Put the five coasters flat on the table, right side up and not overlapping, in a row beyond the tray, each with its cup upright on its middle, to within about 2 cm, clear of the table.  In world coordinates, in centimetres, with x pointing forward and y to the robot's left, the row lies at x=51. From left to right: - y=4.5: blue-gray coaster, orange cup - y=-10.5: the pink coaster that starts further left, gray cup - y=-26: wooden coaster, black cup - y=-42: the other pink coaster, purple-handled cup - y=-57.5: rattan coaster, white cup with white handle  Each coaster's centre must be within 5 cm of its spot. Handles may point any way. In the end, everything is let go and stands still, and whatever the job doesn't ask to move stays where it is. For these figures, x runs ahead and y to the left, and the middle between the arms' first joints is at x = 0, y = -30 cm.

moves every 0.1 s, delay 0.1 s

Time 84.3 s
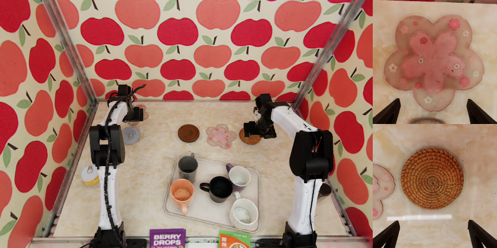C551 R583703400500598518600500500092 L432711430497590543600499508085

L500514500
L500513499
L500511498
L500509498
L501508497
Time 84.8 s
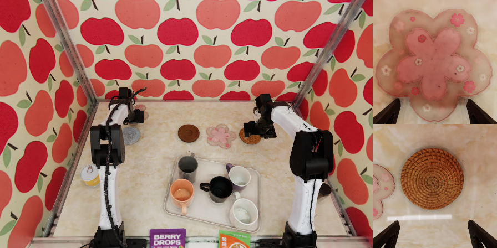C551 R583703400500598518600500500092 L432715431497590544600499508085

L500508497
L500508496
L501508496
L501507496
L501506496
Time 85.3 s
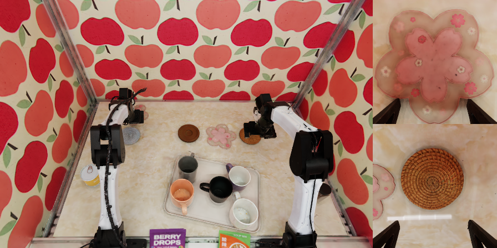C551 R583703400500598518600500500092 L432715431497589545600500508085

L501506496
L501506495
L501505495
L501505495
L501505495
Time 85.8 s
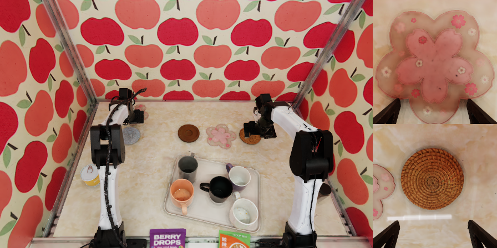C551 R583703400500598518600500500092 L432715432496589545600500508085

L501505495
L501505495
L501505495
L501505495497500500468
L501505495497500500468
L501505495497500499484
L501505495497500499488
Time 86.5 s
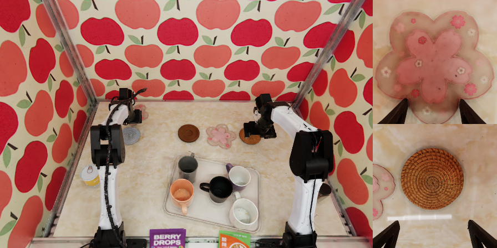C551 R583703400500598518600500500092 L432715432497589546600500508066

L501505495497500500488
L501505495497500500488
L500492495
L501480495
L501472496
L500467500
L500470505503500500490
L500473510506500500490
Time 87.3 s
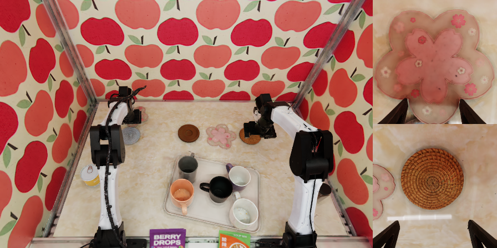C551 R583703400500598518600500500092 L432713427497593538600500508065

L499476513508500500490
L499476516509500500490
L499476516509500501490
L499476516509500501490
L499476516509500500490
L499479514508500500490
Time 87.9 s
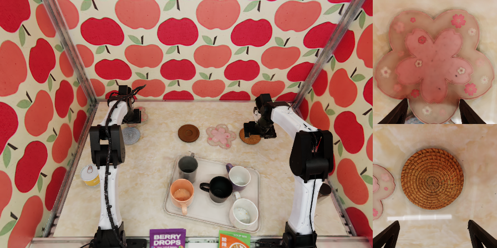C551 R583703400500598518600500500092 L432711427497593537600500508065

L500483511507500500490
L500487508505500500490
L500489506504500500490
L500490504503500500490
L500491503
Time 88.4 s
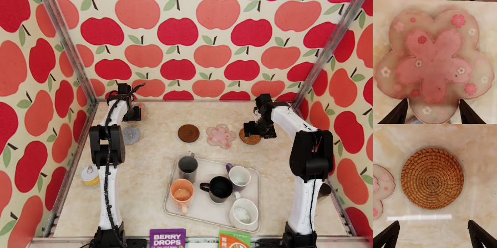C551 R583703400500598518600500500092 L432709430497591541600500508065

L500491502
L500492501
L500492501
L500494500
L500497500
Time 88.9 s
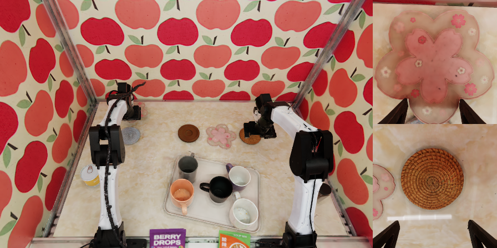C551 R583703400500598518600500500092 L432708430497590543600500508065

hold
L500503499
L500503499
L500503499
L500503499
L500503499
L500503499
L500503499
L500503499
L511503487499503500490
L522504475499505500490
L540504457499509500490
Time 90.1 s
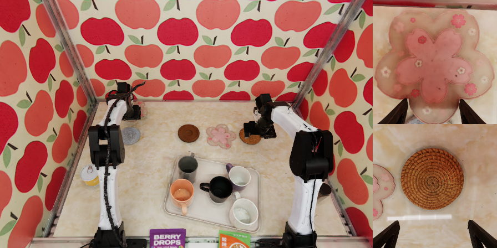C551 R583703400500598518600500500092 L432708428497591542600499508065

L553497452503512500490
L564493452505515500490
L565493454506516500490
L556498460506514500490
L548506461504512500490
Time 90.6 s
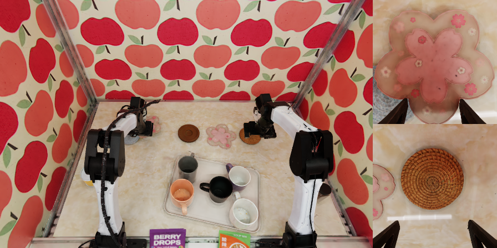C551 R583703400500598518600500500092 L453708405504592540600499493065

L533513473503508500490
L522518483503505500490
L511518494503503500490
L505517498
L503511501
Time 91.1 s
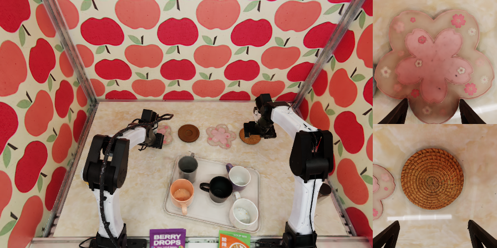C551 R583703400500598518600500500092 L464712395508591542598499483065

L503510501
L503511498
L502512495
L502513494497501502490
L502513494497501502490
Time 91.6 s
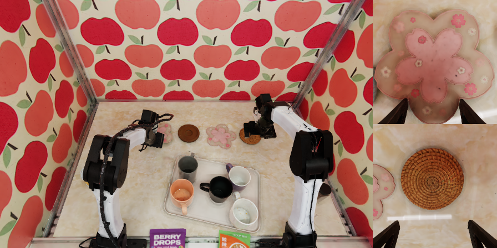C551 R583703400500598518600500500092 L464712397509589545598499483065

L502513494497501502490
L500512494497500502490
L500511495497500502490
L501509497
L500507498
L500504498
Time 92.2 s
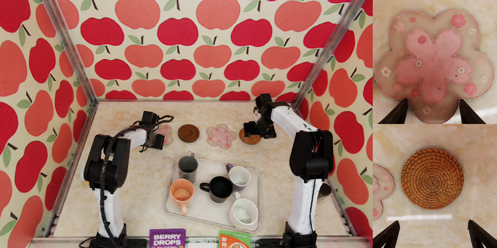C551 R583703400500598518600500500092 L465714396508590543598499482065

hold
hold
hold
R495495487501496500494 L500501499500500500520
R490489475503492500494 L500501499500500499520
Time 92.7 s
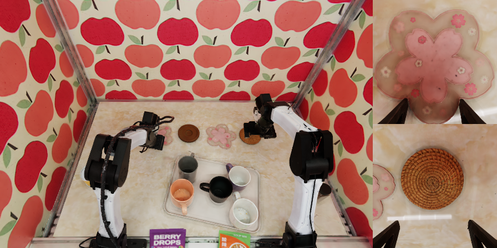C551 R583703400500598519600500500091 L465715396508590543598500483068

R483479453504485501485 L500501499499500499514
R475464442508479501488
R470455438511475502481 L500484500
R468455437512473503487 L500469500
R470463436510473503482 L500460500
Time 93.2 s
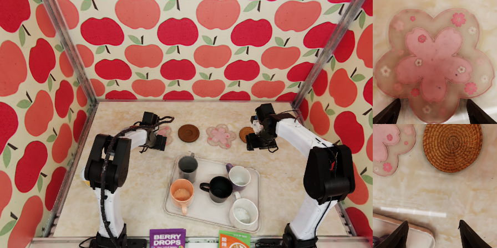C551 R577696379496597522598500518066 L464715395508590542598500483084

R471469433508473503488 L500453502
R474479438505475503485 L500460501
R477486442503478502491 L500471500
R485500457501484501494 L499481498
R491511469499489501500 L499485498
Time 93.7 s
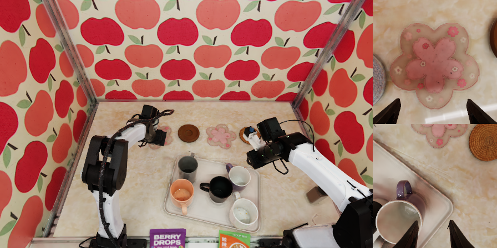C551 R567684356484594531588500547042 L465707396507591541598500483084

R497512481499493500500 L500484500
R497508489500495501500 L500484501
R496501494501496501500 L500484503503500499500
R496499496502497502500 L501486504503500499500
R497499496502498501500 L501491503
